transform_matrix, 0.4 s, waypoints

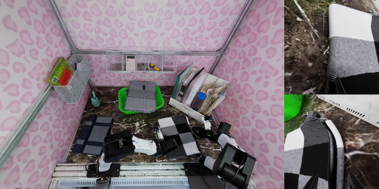R 243 -327 59, 64 44 -62, 14 -87 -47, 45. L 193 -88 28, 67 -25 -70, 12 -89 43, 9. Camera -122 60 882, 65 0 -76, -1 -100 -1
right matrix: 0.753 0.144 0.643 0.243 -0.213 -0.871 0.444 -0.327 0.623 -0.471 -0.625 0.059; gripper: 0.045
left matrix: 0.728 0.121 0.674 0.193 0.377 -0.892 -0.247 -0.088 0.572 0.435 -0.696 0.028; gripper: 0.009

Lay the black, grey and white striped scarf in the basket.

right matrix: 0.751 0.146 0.644 0.243 -0.216 -0.868 0.448 -0.325 0.624 -0.476 -0.620 0.060; gripper: 0.046
left matrix: 0.712 0.129 0.691 0.197 0.395 -0.886 -0.242 -0.088 0.581 0.445 -0.682 0.029; gripper: 0.001
